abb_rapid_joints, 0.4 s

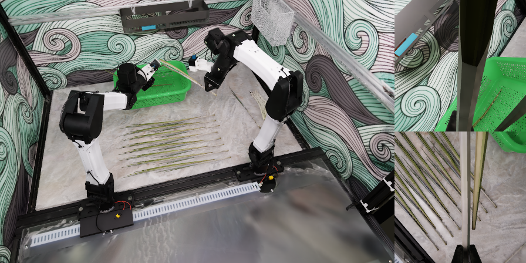R joints 22 83 92 -79 -11 -26, 263 -157 256, 23 30 -93, 78 -63 -1, 6. L joints -27 99 60 33 4 44, 464 50 245, 85 -52 -12, -45 -58 -68, 2. Camera -509 94 929, 63 -17 -75, -26 -97 0
T_ROB_R: MoveAbsJ [22.1,83.4,91.8,-79.5,-11.1,-26.2], vmax, fine, tool0;
T_ROB_R: g_MoveTo 6.0;
T_ROB_L: MoveAbsJ [-26.7,99.4,59.6,32.7,4.0,43.9], vmax, fine, tool0;
T_ROB_L: g_MoveTo 2.5;

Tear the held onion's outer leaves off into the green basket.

T_ROB_R: MoveAbsJ [17.9,81.2,85.5,-75.2,-11.9,-28.1], vmax, fine, tool0;
T_ROB_R: g_MoveTo 3.7;
T_ROB_L: MoveAbsJ [-25.5,102.0,71.5,24.3,2.7,66.5], vmax, fine, tool0;
T_ROB_L: g_MoveTo 1.3;
